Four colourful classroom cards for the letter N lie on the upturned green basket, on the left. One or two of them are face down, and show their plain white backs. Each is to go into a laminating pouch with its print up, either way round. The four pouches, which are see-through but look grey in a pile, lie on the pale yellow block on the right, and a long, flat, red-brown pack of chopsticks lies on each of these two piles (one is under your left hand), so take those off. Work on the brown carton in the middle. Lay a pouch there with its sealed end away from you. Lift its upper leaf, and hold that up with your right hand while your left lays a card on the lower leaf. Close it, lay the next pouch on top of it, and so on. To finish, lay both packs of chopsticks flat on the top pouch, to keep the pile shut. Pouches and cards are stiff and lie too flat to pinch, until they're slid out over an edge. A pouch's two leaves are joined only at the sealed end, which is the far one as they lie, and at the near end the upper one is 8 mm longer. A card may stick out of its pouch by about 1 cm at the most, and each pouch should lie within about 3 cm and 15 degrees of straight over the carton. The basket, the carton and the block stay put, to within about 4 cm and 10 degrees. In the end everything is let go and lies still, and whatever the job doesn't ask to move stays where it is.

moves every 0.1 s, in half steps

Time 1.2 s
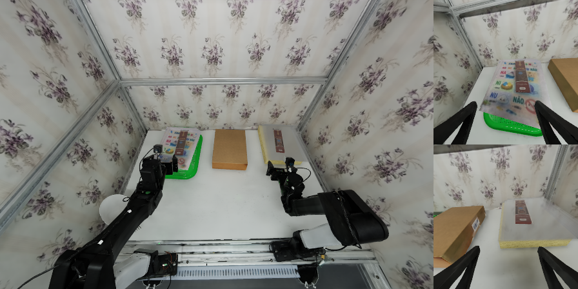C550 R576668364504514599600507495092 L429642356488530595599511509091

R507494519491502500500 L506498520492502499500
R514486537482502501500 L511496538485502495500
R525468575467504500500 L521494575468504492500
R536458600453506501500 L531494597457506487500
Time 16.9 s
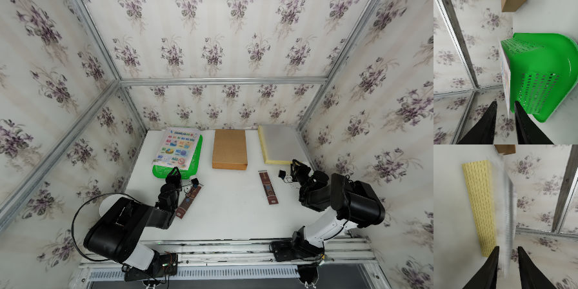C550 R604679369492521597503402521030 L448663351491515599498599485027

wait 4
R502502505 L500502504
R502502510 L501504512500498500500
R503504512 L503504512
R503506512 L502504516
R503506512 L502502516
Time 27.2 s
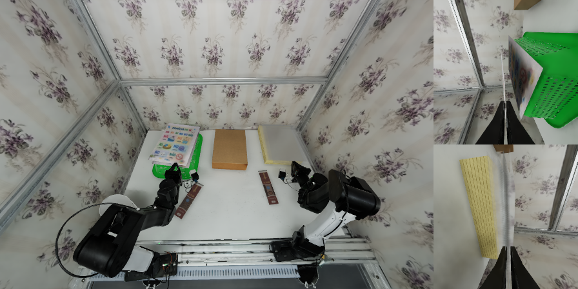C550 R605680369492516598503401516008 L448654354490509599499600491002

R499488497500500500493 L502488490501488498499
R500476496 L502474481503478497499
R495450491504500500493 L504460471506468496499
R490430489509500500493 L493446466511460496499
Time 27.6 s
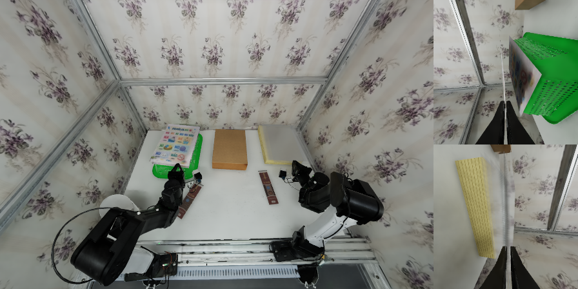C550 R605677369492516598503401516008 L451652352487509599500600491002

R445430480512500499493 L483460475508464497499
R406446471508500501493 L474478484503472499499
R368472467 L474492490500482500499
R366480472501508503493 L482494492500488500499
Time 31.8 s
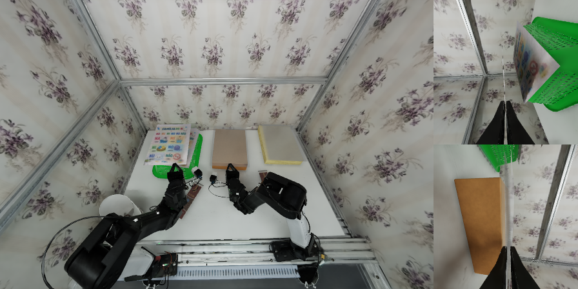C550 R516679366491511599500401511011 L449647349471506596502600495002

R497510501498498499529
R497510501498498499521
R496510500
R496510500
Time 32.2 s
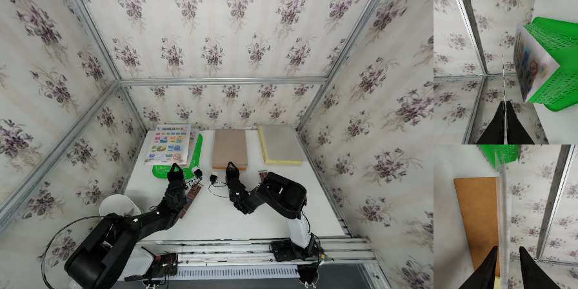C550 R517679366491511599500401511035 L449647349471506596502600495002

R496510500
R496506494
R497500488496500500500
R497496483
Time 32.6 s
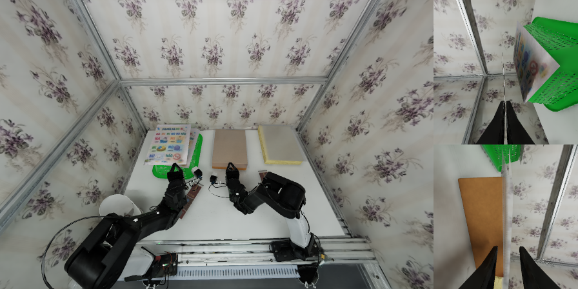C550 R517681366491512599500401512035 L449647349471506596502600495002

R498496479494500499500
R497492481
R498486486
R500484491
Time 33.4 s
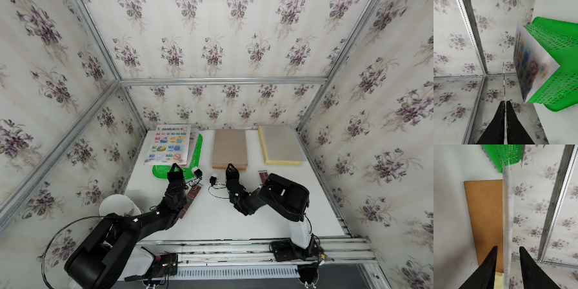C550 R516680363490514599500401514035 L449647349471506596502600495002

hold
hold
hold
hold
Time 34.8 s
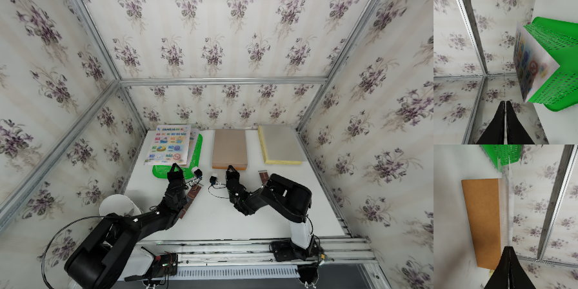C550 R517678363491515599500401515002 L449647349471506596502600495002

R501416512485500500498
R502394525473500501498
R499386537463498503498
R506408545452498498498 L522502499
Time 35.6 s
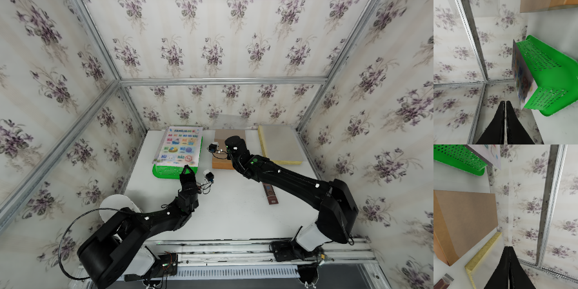C550 R517640374491536593508407537002 L463648348476507597500600493002

R505498522443494490498 L615508488500480500499
R505536509453494488498 L607516487497478501499
R503554497466494489498 L606522489497480501499
R502554490475494491498 L607528491497488503499
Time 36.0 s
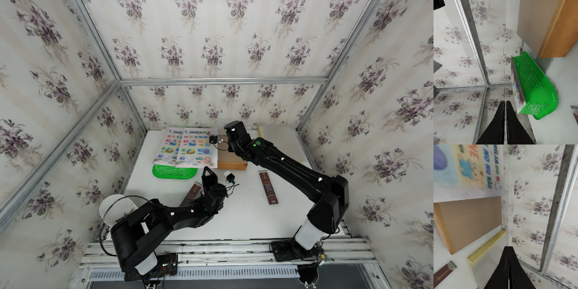C550 R518636376491553584505416554002 L490649346475507597501600493002

R499538497485496495498 L609534492497494503499
R497528503490498498498 L613542494494500504499
R496522505492498499498 L616544495494504504499
R497516507 L614544505495504502499
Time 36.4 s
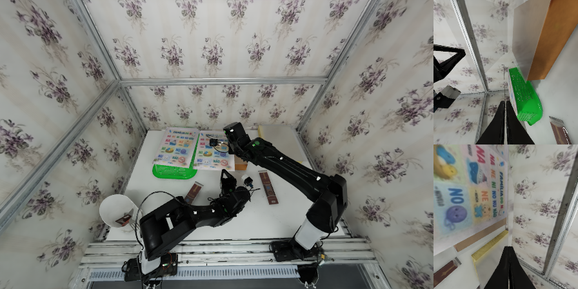C550 R518640375491558581502419558002 L511654344480509597501600491001

R498506505 L608544514497504503499
R498494505 L593546533
R498486504 L581546545498496505499
R498488504 L551548556498494505499
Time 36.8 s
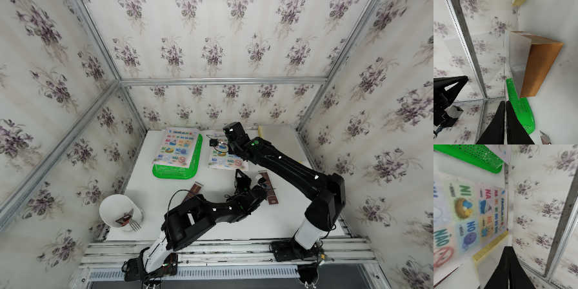C550 R517640376491559580502420559002 L528659349483510598501599490001

R499494502 L526550560496494505499
L504552563495494506499
L494554572493494506499
L492542556496496505499
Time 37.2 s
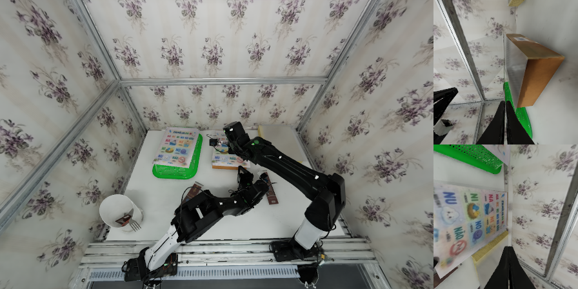C550 R517640376490559580503419559002 L530664357481511598502599489001

L496536533495500506499
L498530514495500506499
L501526512497500507499
L500526511497500507499
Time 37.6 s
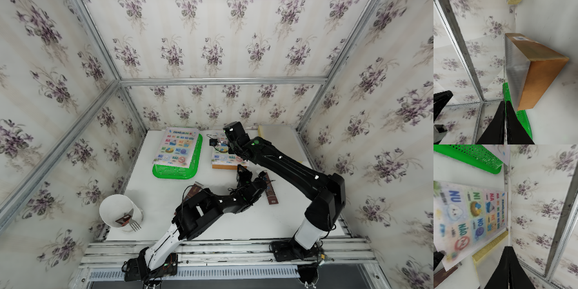C550 R517640376490559580503419559002 L529665359481511597502599489001

L500526511497500507499
L499522508498500505499
L497516507
L496514505498500505499
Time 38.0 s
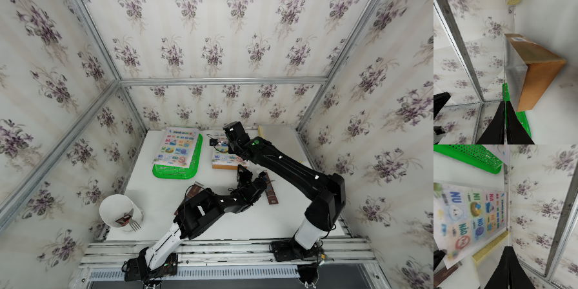C550 R517640376490559580503419559002 L530666360481511597502599489001

L496512505498500505499
L495512502496500505499
L495510502496498505499
L496510500498498505499
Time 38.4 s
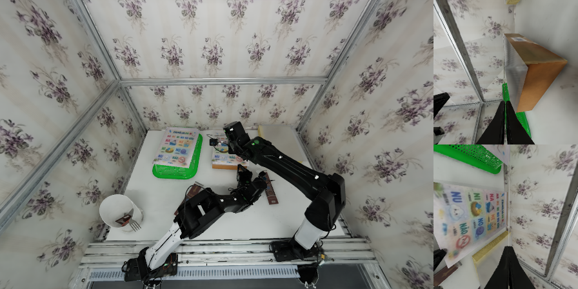C550 R517640376490559580503419559002 L530666360480511597502599489001

L496510500498500505499
L496512498
L496510498
L496510498
L495510498
L496510498
L495508498
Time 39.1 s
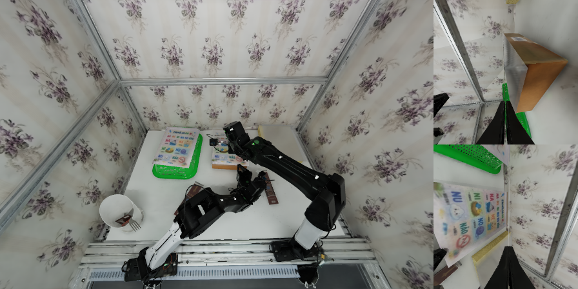C550 R517640376490559580503419559002 L530667360480511597501599489001

L496508498
L497506497
L499504497
L501504498
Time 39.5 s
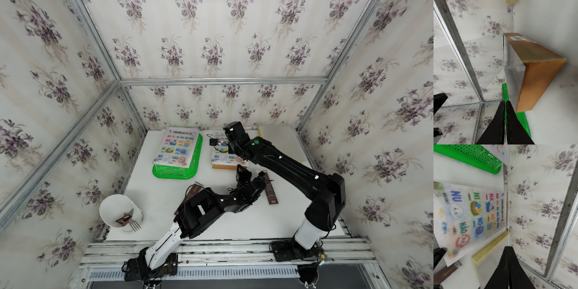C550 R517640376490558581503419559002 L529667360480511597501599489001

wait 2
L503502508502498501499
L504504520502494501499
L507502527504494500499
L507496534507492499499
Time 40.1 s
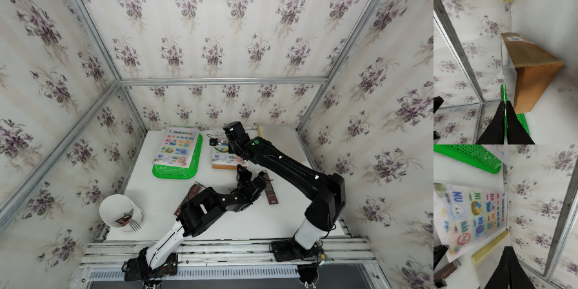C550 R517640376491558581503419559002 L530670362479511597498599488002

L504488526506494496499
L503482517507496494499
L502476510507496494499
L502476510505496494499
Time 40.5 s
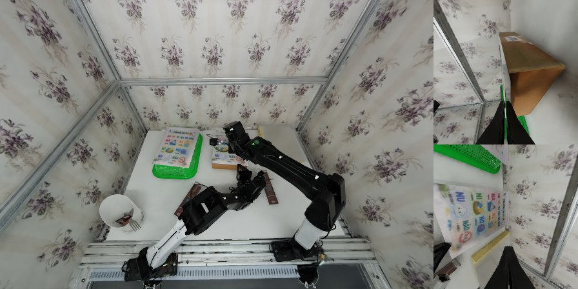C550 R517639376491558581503419558002 L530671364478511597497599489002

L502476510505496494499
R501504498 L500476509505496494499
R501504498 L501478507505498494499
R502504496 L500478504505498494499
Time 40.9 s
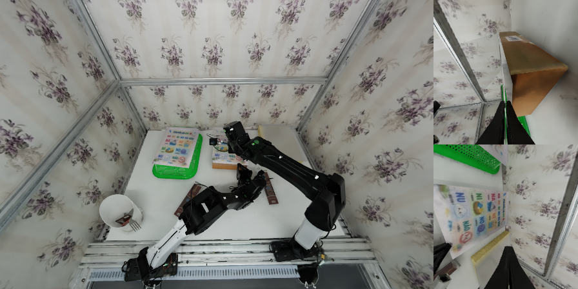C550 R517639376490558581503419558002 L531671364477510597497599489002

R502506496 L500480504506498492499
R502506496 L501482503506498492499
R502506496 L501482503506498492499
R502506496 L502484501506498492499
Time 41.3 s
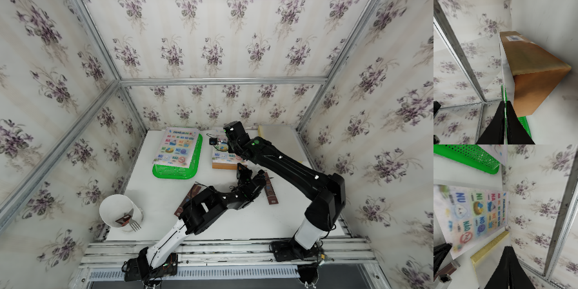C550 R517639377490557581504418558002 L531670365477510597497599489002

R502506496 L502486501505498494499
R502506496 L502486501505498494499
R502506496 L500490500503500493499
R502506496 L500494500502500495499
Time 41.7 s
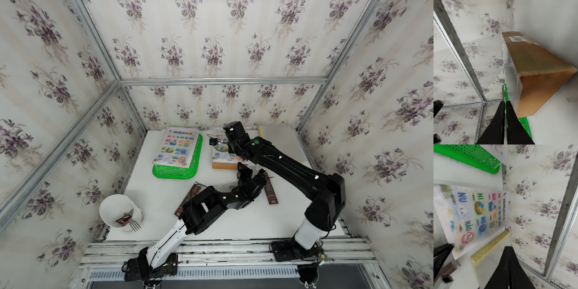C550 R517639376491558581503419558002 L531669365477509597498599490002

R501504498 L498496499
R501504498
R501504498
R499504497
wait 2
L499498497501500498514
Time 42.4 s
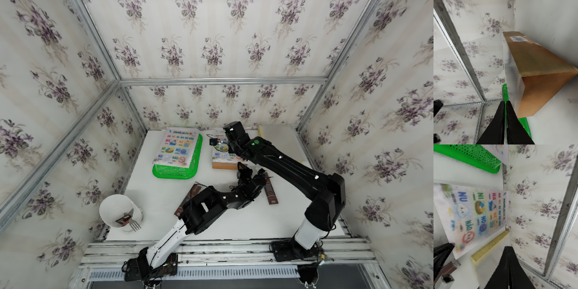C550 R518639376491558581503419558002 L531669365477509597499600491003

L499500497501500498510
L501498498501500498507
L501496498
L503496499
L503496499
L501496498483500499500
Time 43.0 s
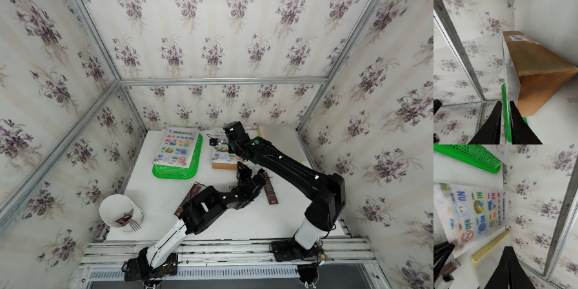C550 R518639376491558581503419558002 L530670365476509597499600490012

L500496500467500500500
L500490500453500503500
L498490499444502503500
L492498494438502505500
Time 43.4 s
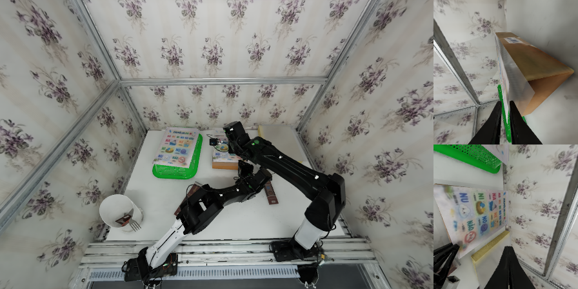C550 R518639376491558581503419558002 L532667368476526594502596474012

L486510487433504507500
L483516470448502509506
L480530456464502512506
L481544445476502515510
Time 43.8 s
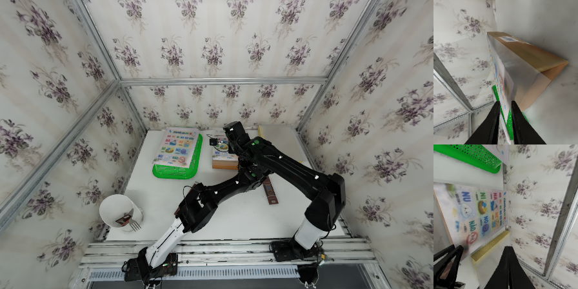C550 R518639376491558581503419558002 L531664369476542588504591458017

L489530442485504513507
L498504455493504506500
L508482468
L508470482
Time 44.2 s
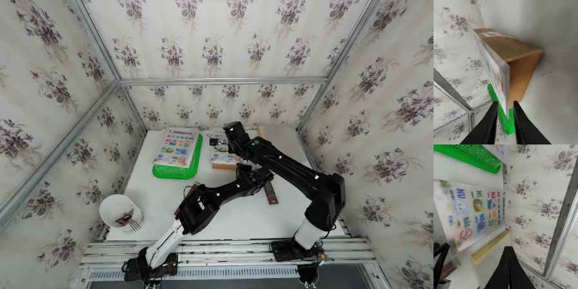C550 R518640376491558581503419558002 L529671363474546585499588453023

L504472486
L503478488
L503480488
L502482490
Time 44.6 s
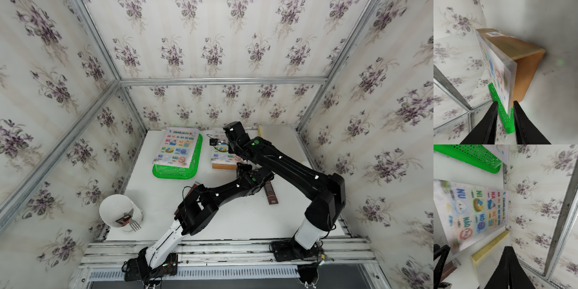C550 R518640376491558581503419559002 L529669363475545585500588453023

L502488490
L502496495
L502502496
hold
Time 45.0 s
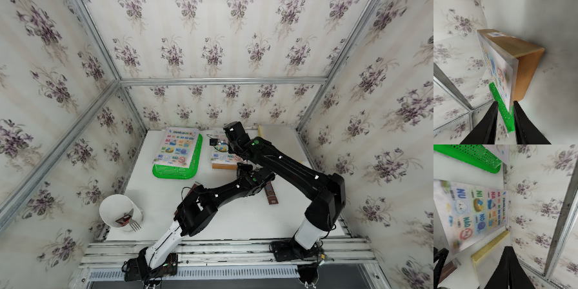C550 R518640376491558581503419559002 L529667362475546585499588453023

hold
hold
L477500496
L453498492
L412492487
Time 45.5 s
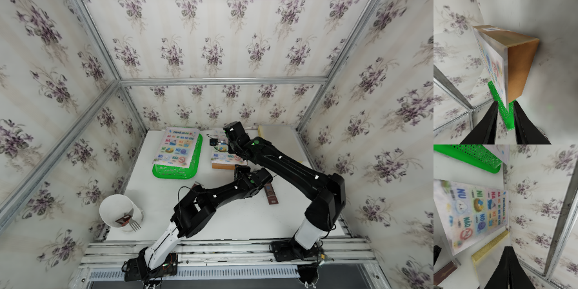C550 R518640376491558581503419559002 L524669359474547585496587451023

L389480489
L364472496510502493500
L358470504518504490500
R499522487513500499499 L358476504526510490500
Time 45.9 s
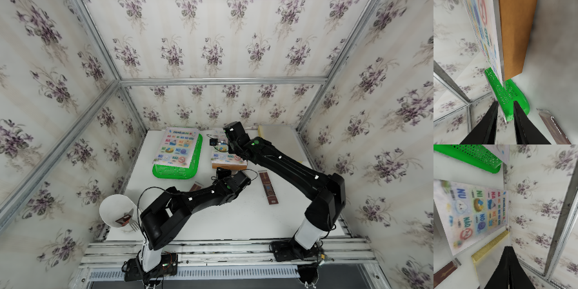C550 R518640376491558581503419558002 L498667354473545585496588452023

R499544473524500500499 L361478507534514489500
R499556469531500499499 L362472510539516487500
R492546479533500500499 L364462513543518487500
R490532489537500501499 L366450514548520486500
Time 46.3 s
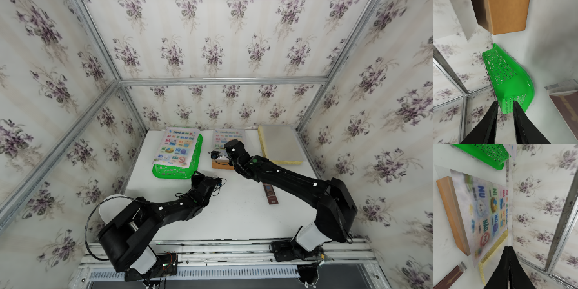C550 R519651370492551586502414551002 L473669350475538589496591460023

R490528489538500499499 L368444511550522487500
R491544487544500500499 L395446519546522490500
R490558484551498499499 L425446525545524492500
R486564487551498499499 L479454541537524495500
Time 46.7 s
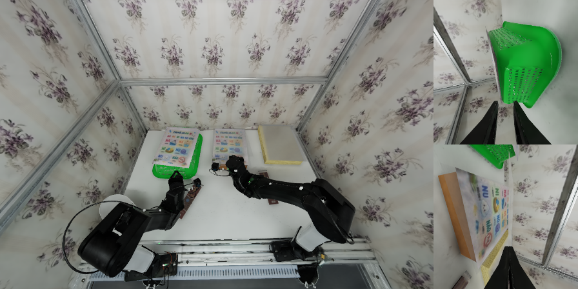C550 R520665366492534594500406534002 L447666349478523595500597476023

R485562493550500501499 L509474548527522499500
R487540501544500500498 L523486537517518501500
R488526501539498502498 L521482527513512499500
R489506504530498502498 L512476517513508499500
